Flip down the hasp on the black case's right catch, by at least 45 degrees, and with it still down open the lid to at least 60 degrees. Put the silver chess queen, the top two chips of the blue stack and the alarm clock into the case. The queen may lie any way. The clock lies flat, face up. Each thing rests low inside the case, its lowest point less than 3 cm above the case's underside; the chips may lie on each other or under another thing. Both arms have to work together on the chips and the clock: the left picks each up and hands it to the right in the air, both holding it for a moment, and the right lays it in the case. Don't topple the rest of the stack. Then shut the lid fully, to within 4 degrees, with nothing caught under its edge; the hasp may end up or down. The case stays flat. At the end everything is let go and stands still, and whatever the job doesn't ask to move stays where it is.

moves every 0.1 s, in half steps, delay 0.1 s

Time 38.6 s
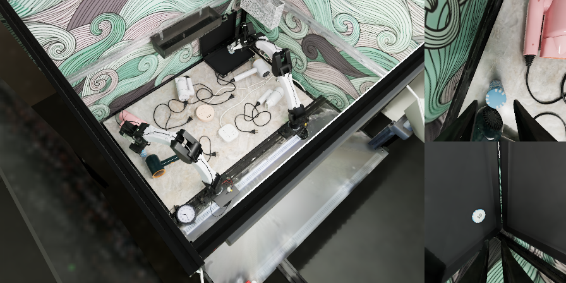C563 R543826597459571557461430560020 L406831409470594515545500589056

R549492437485530513505 L500518500
R545500445486530512500 L500516500
R544490451490534514500 L502518499
R543484453492538517500 L502520499
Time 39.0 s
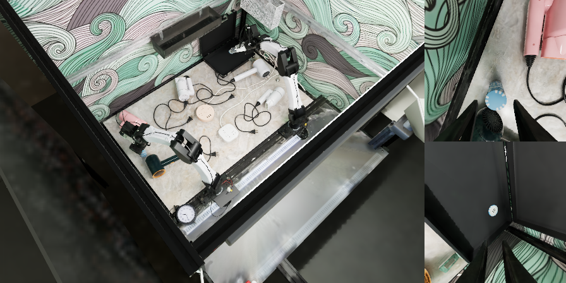C563 R550824587462574555473434570024 L406832409469594515545500589056

R540492456490534514500 L504522499
R540488453491536516507 L503522498
R542488449491540518507 L503522498
R541500450490534514500 L503522498
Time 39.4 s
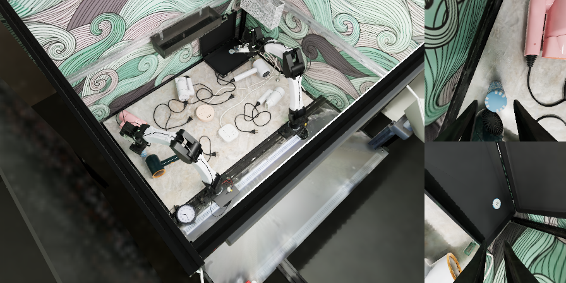C563 R557822579466575557491437577030 L406833409469594515545500589056

R543496446489536515500 L502518499
R545494445488538518500 L502516499
R536502451487532514500 L502516499
R542500449487536516506 L503514498
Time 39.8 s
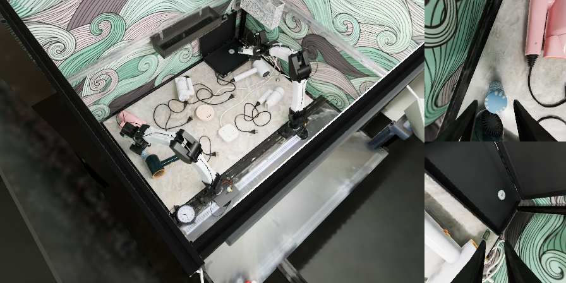C563 R563819570469575558509442581030 L406833409469594515545500589056

R549504444485540517506 L503514498
R563514432479546519507 L503510498
R567510435479550519500
R568510441478550520500
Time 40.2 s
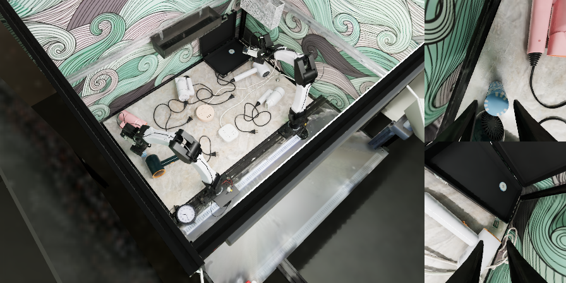C563 R570817560472576559530449581039 L406835409470594515545500590056

R572518443475552520500
R579524448475552520500
R578530451472552519500
R579532456472550519500
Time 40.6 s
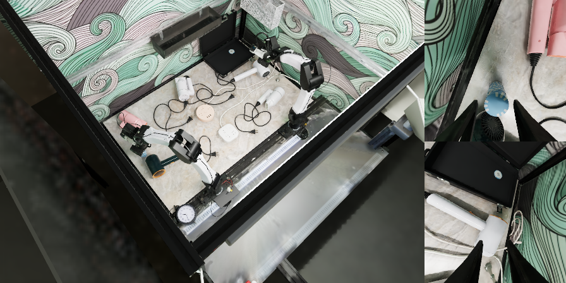C563 R580816553476578558555462574039 L406835409470594515545500590056

R576532459472550519500
R575534461473548521500
R571534458471548522500
R571534458471546522500
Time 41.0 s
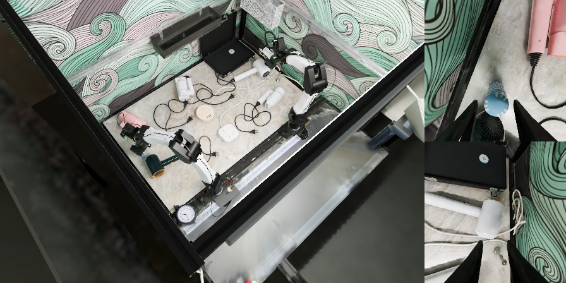C563 R591817549481581556576476561039 L406835409470594515545500590056

R568534458471546522500
R547532465477532516500
R539532466479528515500
R536532468480526514500
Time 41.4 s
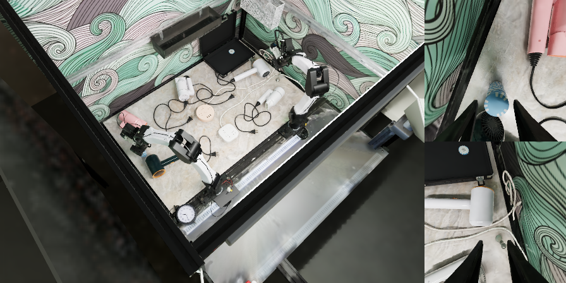C563 R600817547483583553588489546039 L406835409470594515545500590056

R541532467480526514500
R532528473482520510500
R522530480485512506500
R519532485487506502500
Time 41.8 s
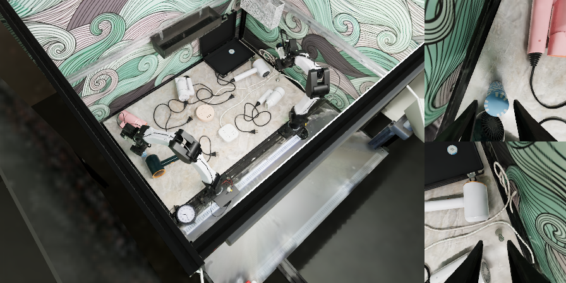C563 R605818545484585550593497536039 L406835409470594515545500590056

R519532489488504501500
R520534491488504501500
R519536492488502501500
R519538492490502500500
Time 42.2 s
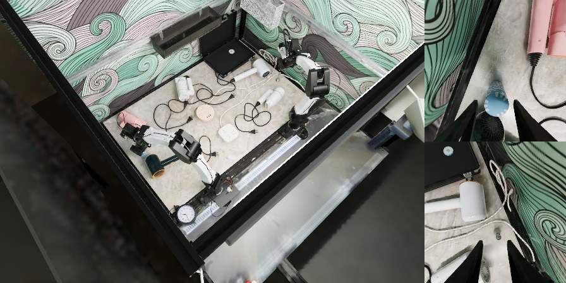C563 R608818545484585550595499532039 L406835409470594515545500590056

R516540491489500498500
R510540490489498498500
R506538491489498498500
R503538491491496497500
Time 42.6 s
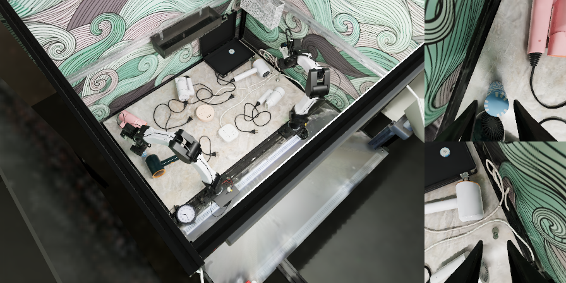C563 R610819545484585550595500531039 L406835409470594515545500590056

R503538491491496497500
R503538491491496497500
R503536491491496497500
R503532493491498497500
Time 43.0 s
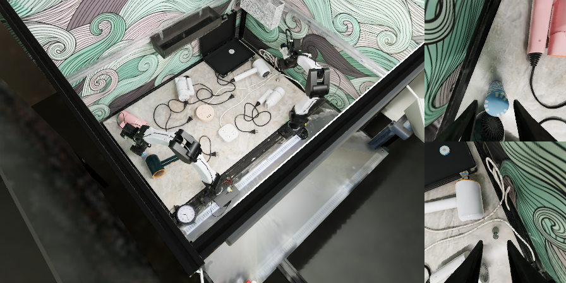C563 R610821544483586548595501532039 L406835409470594515545500590056

R502518496
R502506499
hold
hold
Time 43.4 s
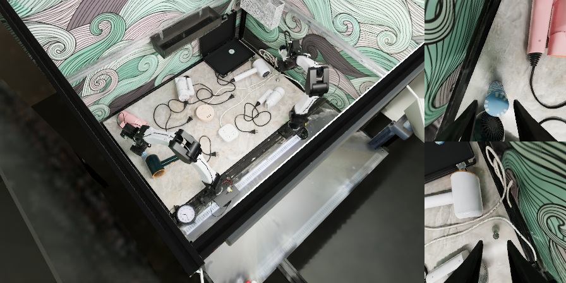C563 R610823544484587546595501532039 L406835409470594515545500590056

hold
R501522502 L500498500500500500480
R504544502 L500498500500500500480
R502556506 L500498500500500500489
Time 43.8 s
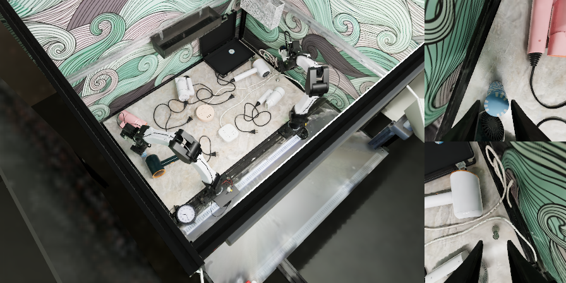C563 R610826543484588545595501532039 L406835409470594515545500590039

R499552513
R495542521
R494536523507500500500
R495522518507500500500
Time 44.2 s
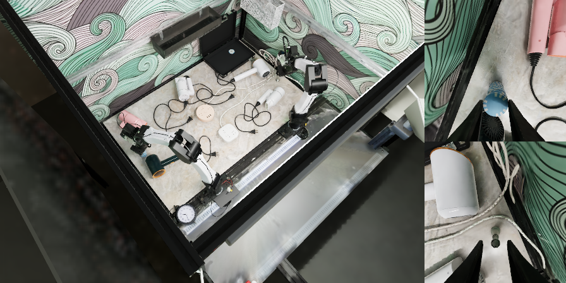C563 R610836544484589544595501532039 L406835409470594515545500590039

R496508515
R496496512 L501492502
R497496509 L501486502
R499498506503500501460 L500480500
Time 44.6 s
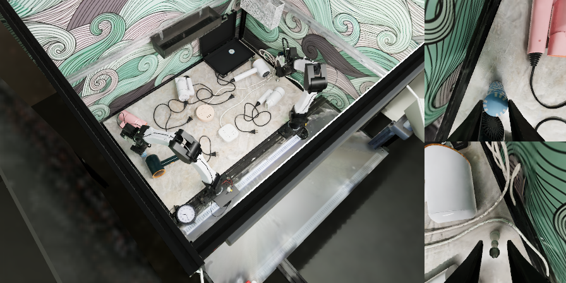C563 R610837545484588546595501532039 L406835409470594515545500590039

R498498504500500500460 L498472501
R498500501500500500482 L497472502
R498500501500500500488 L493474505
R500500500500500500488 L492478506
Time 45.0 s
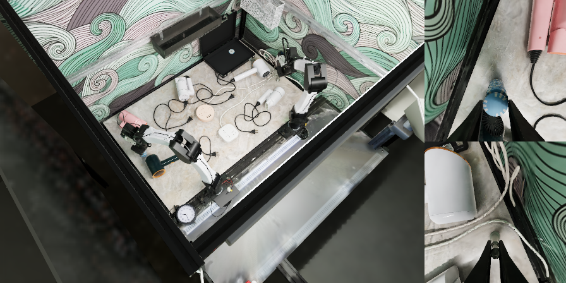C563 R610837546484587546595500532012 L407835408472595513545500590039

R501500502500500500488 L492478506
R498470494 L489478505503500505500
R495442489 L488478508503500505500
R495414482 L490480507503500505500
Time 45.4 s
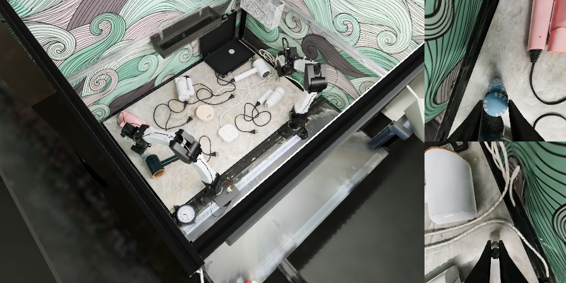C563 R610836545484588544595501532012 L407834408472595514545500590039

R494416487 L495488503
R480416489508492494490 L498494501
R471428486508484490490 L500494500
R454440490513474484490 L500496500
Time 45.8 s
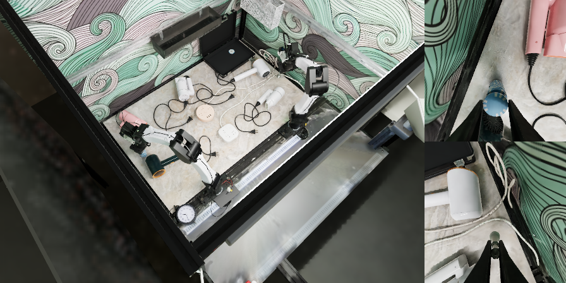C563 R608826544484587546594499535012 L406833409471595514545500589039

R448444499520466479490 L500496500
R446450506523460477490 L500496500
R446452513526458475490 L500496500
R446450520529458475490 L500496500
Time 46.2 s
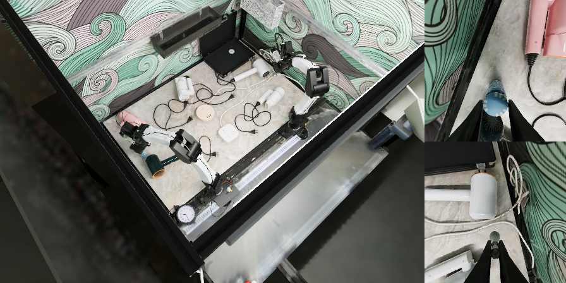C563 R598822543483586548584487553012 L406832409471594515545500589039

R442450525532456476490
R441450531533456477490
R442454535533456477490
R441460541532456476490
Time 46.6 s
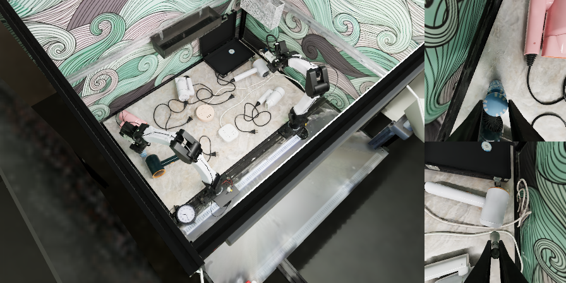C563 R589818545480582554568472568012 L406832409470594515545500589039

R440466544532456476490
R440468551532456476490
R440468554532456476490
R440470561533454477490
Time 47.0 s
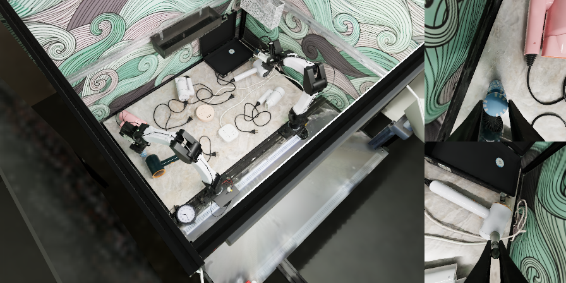C563 R581818550478579557547457577012 L406832409470594515545500589039

R438472562533454477490
R439476566533452477490
R438478572533452477490
R436480576533452477490
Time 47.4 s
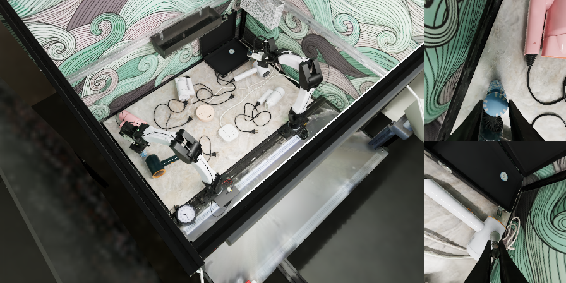C563 R573819559475575561523444579012 L406832409470594515545500589039

R434482577532450480490
R434486580532448480490
R434488580531448481490
R436490580530448480490
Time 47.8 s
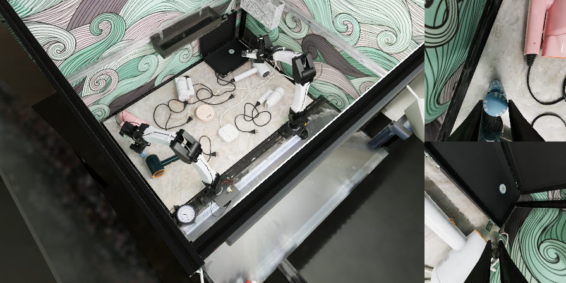C563 R565821570469572562497434575012 L406832409470594515545500589039

R438490579530448480490
R441492577528450481490
R446496573526454482490
R458506566523464487490
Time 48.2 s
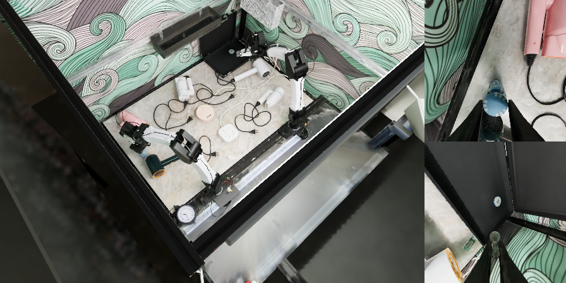C563 R556824582462569562473428564012 L406832409470594515545500589039

R468516556518472490490
R477524548511482495490
R483528546509488499490
R488512535508494502490
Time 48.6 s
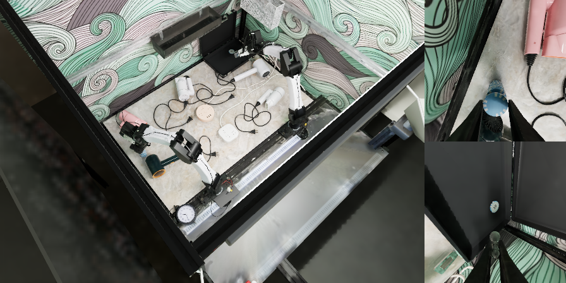C563 R552830589459568561463427557012 L406832409470594515545500589039

R490508531507496503490
R490504531506496505490
R488502535506496505490
R492502527505498504490
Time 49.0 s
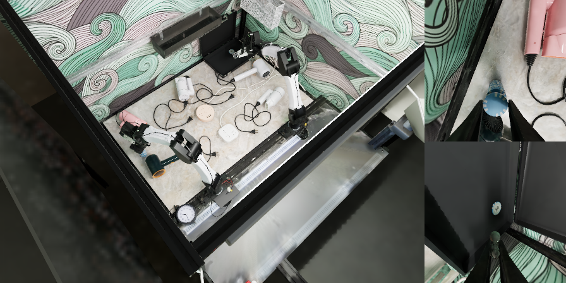C563 R551834592459568561462426556012 L406832409470594515545500589039

R493504522505498504490
R492500520505498504490
R491500523505498504490
R491502523505498504490
